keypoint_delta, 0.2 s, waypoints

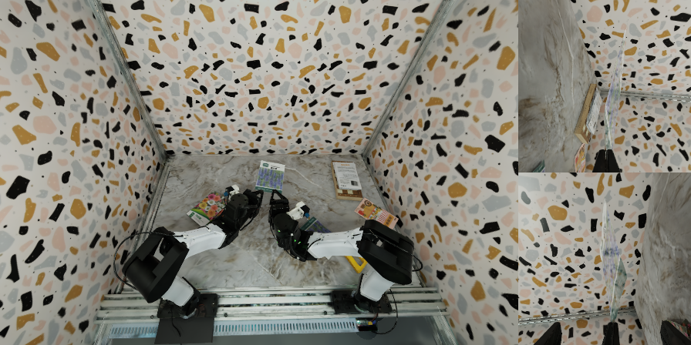R 72 703 461, -15 11 98, -1 99 -12, 72. L 18 708 492, 49 23 84, 12 -97 20, 0. Camera 902, 1 76 64, 100 -2 0

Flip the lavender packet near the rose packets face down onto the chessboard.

R497497501495506499497497500 L498497502494499502496491505
